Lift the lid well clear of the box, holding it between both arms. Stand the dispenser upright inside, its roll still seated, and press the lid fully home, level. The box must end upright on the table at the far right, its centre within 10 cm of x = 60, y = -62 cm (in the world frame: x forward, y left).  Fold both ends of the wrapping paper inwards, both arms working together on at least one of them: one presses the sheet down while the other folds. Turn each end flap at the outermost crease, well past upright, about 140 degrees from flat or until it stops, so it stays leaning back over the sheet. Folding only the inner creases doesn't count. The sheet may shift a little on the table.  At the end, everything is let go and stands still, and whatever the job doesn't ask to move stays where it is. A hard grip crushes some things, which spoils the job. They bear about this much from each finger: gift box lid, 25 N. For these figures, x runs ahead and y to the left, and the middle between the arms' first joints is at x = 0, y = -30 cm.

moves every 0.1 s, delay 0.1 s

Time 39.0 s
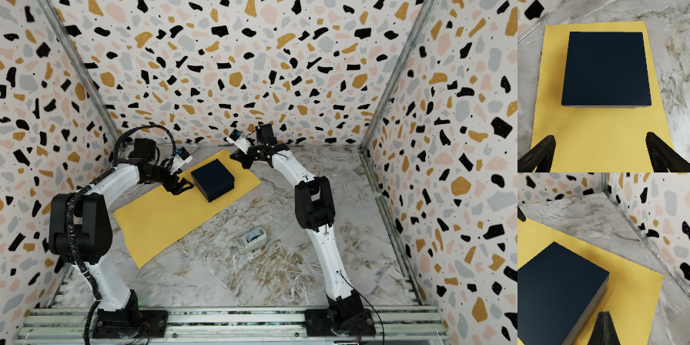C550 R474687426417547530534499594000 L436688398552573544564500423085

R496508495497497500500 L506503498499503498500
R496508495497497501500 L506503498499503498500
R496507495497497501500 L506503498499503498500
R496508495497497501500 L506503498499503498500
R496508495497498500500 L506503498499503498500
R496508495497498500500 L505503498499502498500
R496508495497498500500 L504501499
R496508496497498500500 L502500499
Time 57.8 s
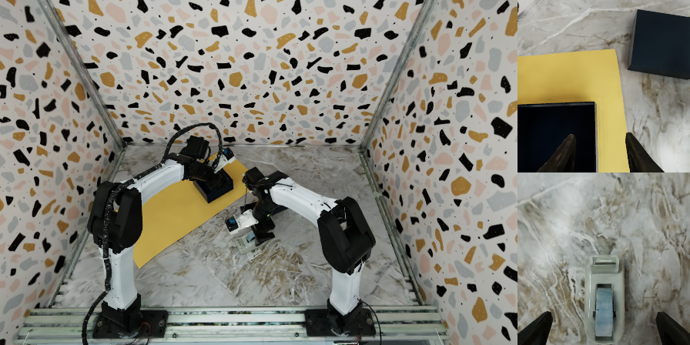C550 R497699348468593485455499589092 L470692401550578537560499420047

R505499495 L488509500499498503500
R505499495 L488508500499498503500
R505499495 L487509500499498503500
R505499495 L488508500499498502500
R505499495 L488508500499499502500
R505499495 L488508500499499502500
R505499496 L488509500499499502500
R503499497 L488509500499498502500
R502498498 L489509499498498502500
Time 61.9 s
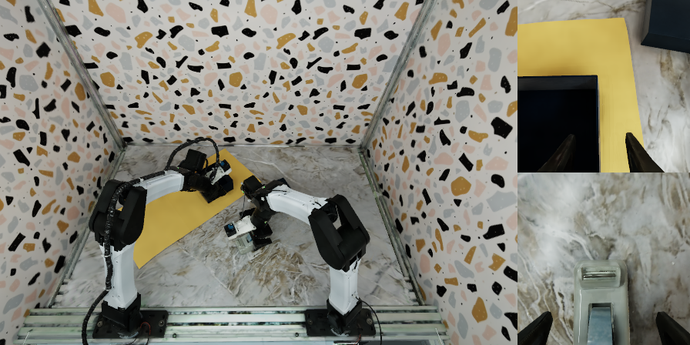C550 R495708349467594487458498591092 L466706399549579537561499421047

R502516497498500498500 L499507501
R502514497498500498500 L499508501
R501510498 L499508501
R501509498 L499507501
R502509498 L499506500
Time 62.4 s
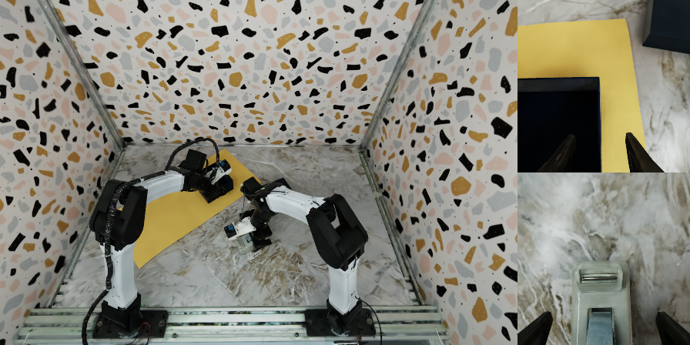C550 R495710349468594486458499591092 L466707400548579537561500421047

R502509498 L499506500
R502508498 L499506500
R501507498 L499506500
R501506498 L499506500
R501505498 L499506500
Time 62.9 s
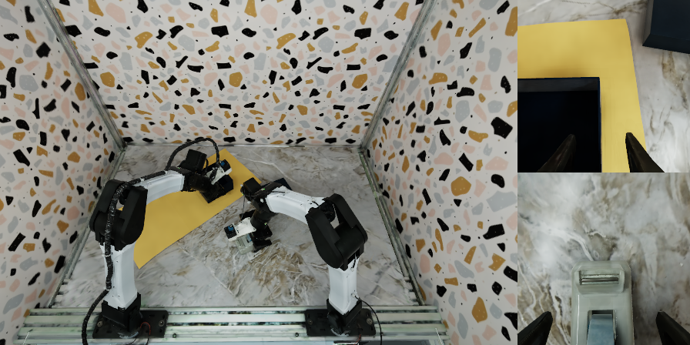C550 R495711348469594486458500591092 L466707400548579537561500421047

R501504499 L499506499
R501504499 L499506499
R501504499 L498505498
R501504499 L498505497
R501504499 L498505497
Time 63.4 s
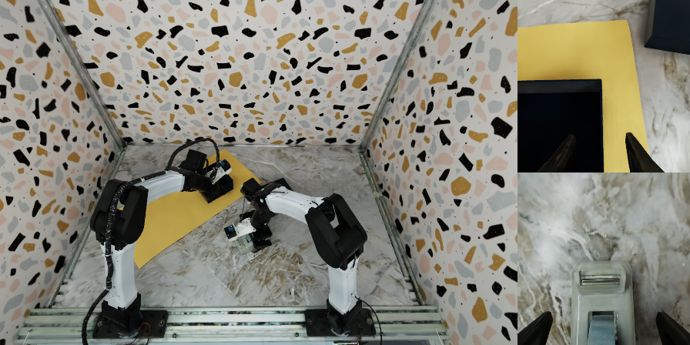C550 R495712348469594486458500591092 L466707400549579538561500421047

R501503499 L498505497
R500502499 L498505497
L498505497
L498505497
L498505497
L498505497
L498505497
R500500500500500500460 L498502497498500500460
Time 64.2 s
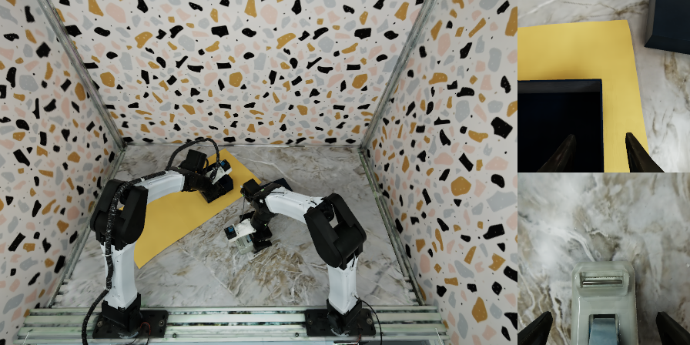C550 R496712348469594485458501591092 L466707400548579538561500421047

R501500500500500500460 L499498497498500500460
R501500500500500500465 L500497498498500500474
R500500500500500500486 L498497500
R501489500500500501486 L501482502502500499500
R501478499501500502487 L504467505504500498500
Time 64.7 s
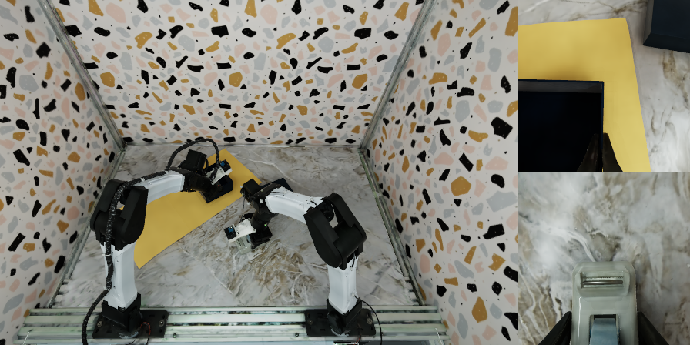C550 R496712348469594485458501591055 L466707400549579537561500421003

R501467499 L506453507507501496500
R501456498502500503490 L509439509509501495498
R504443499503501504490 L509434509510501494499
R503431502505502507490 L509429510511501494499
R506429506506505508490 L509434510512501494499
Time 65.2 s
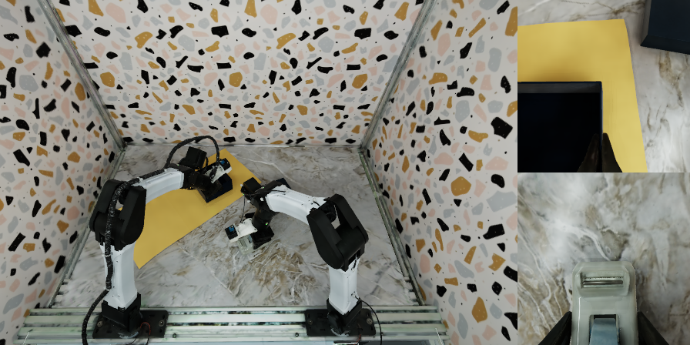C550 R497708346472594483458504591055 L466704400548580536561499421003

R510433508505508508490 L509442509511501494499
R520447511503514506490 L509451507510501494499
R526457513501518504490 L509456508509501495499
R532466516501522503490 L509455509510501494499
R535470518501524502490 L509454510511501494499
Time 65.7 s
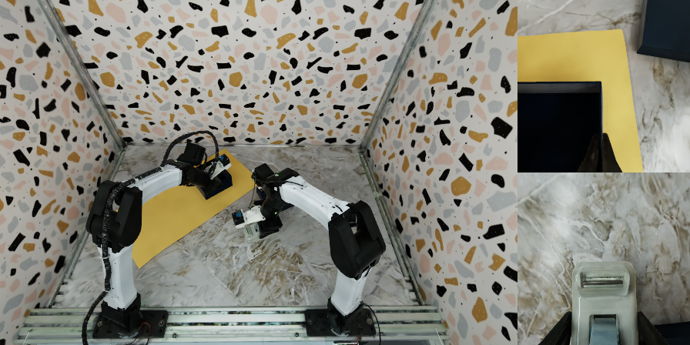C550 R506694351468594489474502597055 L466700400548580536561499421003

R536469522503526502490 L510454510511501494499
R536469523503526502490 L510455510511501494499
R523472515504518503490 L510454510511501494499
R522471516505518503490 L510455510511501494499
R524468520506520503490 L510455510511501494499
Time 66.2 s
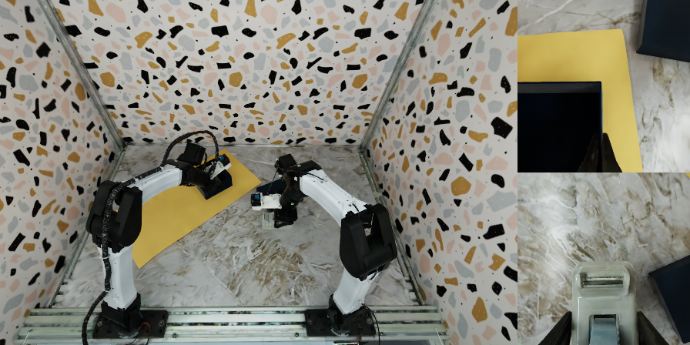C550 R519691359470595498503504600055 L466700400548580536561499421003

R530469524505524502490 L510455510511501494499
R537470529505527501490 L511455509511502494499
R537471530505527500490 L516457504510502494499
R535473530504526500490 L521461499508502494499
R535473529504526500490 L530463493508502494499
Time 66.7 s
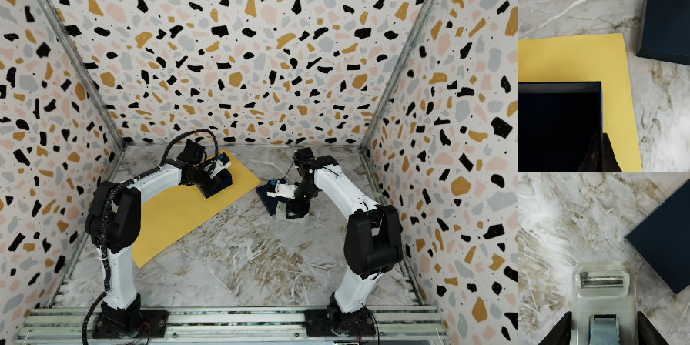C550 R533688367473596506535504594055 L467697400549579538561500421003

R536475529504527500490 L538463488508503494499
R534477527504525500490 L542464483507503495499
R532477525504523500490 L542465480507502496499
R526477522504519500490 L536468482506501496499
R524476521505518500490 L535468482505500496499
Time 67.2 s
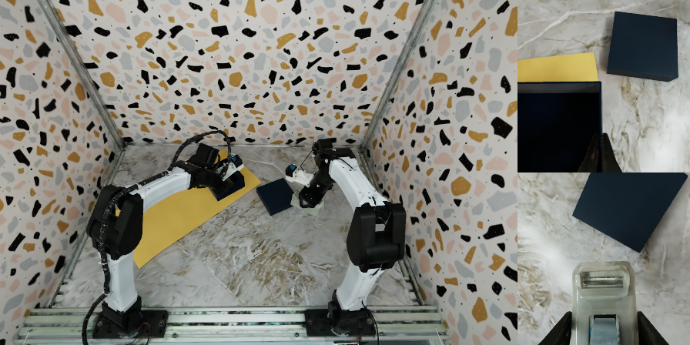C550 R546686375479597512562504579055 L482692391552578535557499418003

R524476520505518499490 L535467483505500496499
R525476521505518499490 L537465483505500496499
R519478518505514499490 L529465488506500496499
R519478517506513499490 L531468489505500496499
R520478516506513500490 L533472489505500496499
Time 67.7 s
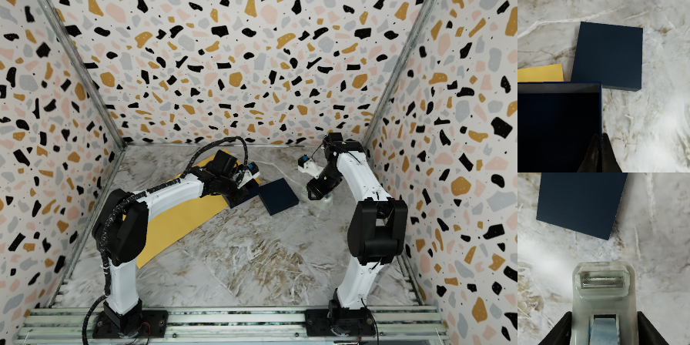C550 R554684380484598514576503565055 L494691383553579533554498416003

R523477518506515500490 L539477485504500496499
R519477517506512499490 L531479489504500496499
R516478516506511499490 L533482487503501497499
R514478514506510499490 L534483488503500497499
R516478514506510499490 L539483486503500497499
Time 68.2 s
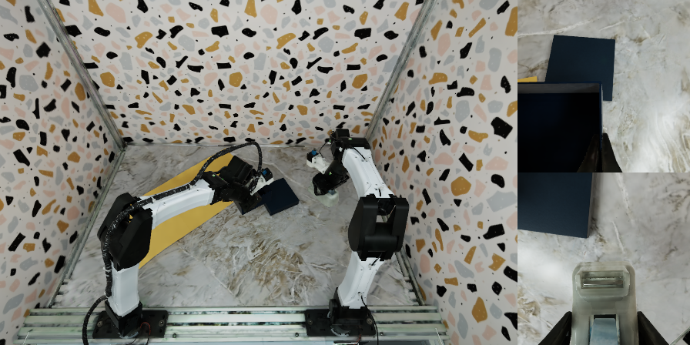C550 R559683384487598516584502554055 L505688376554578532553499415003

R516478514506509499490 L543487482502501497499
R514479513507508499490 L545491478502502497499
R511479511507506499490 L543492479501501497499
R508480510507504500490 L542493481502500497499
R507480510507503500490 L543492482502500497499
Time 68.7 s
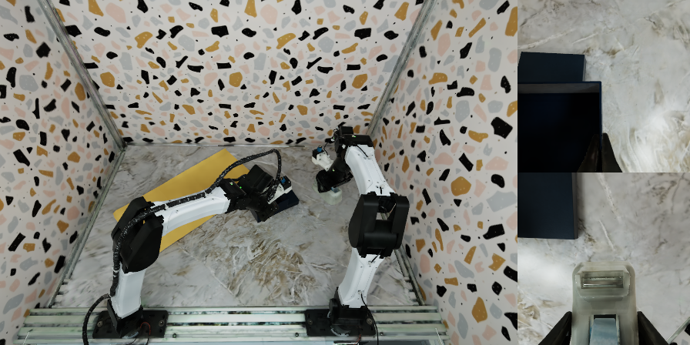C550 R563682385489598516588502547055 L519688366555578529549498413003

R506480510507502500490 L543493481502500497499
R505480509507502500490 L543494481502500497499
R504479509507502500490 L542496480502500497499
R504479509507501500490 L542498480501500497499
R504481508507501499490 L542501480501500498499
